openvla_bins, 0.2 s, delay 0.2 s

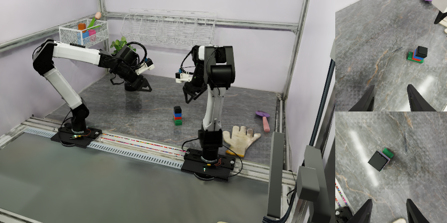R 109 -57 1313, -23 76 61, 66 -33 67, 52. L -98 -115 1352, 66 44 62, 44 44 -78, 50. Camera 735, 0 -87 -49

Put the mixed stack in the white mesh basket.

131 127 128 130 137 134 144 140 133 125 129 135 131 137
